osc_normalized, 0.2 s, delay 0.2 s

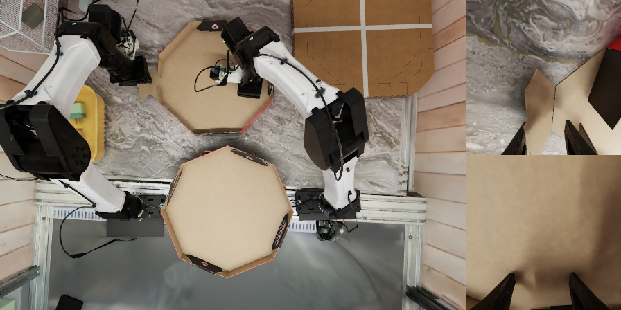R 370 -68 15, -1 -1 -100, 99 -14 -1, 60. L 390 261 29, -2 -13 -99, 4 -99 12, 37. Camera 139 -13 739, 2 0 -100, -3 -100 0

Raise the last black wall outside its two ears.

[0.000, -0.004, 0.000, 0.000, 0.000, 0.000, -0.30, -0.003, 0.039, -0.054, 0.109, -0.001, 0.000, 0.73]
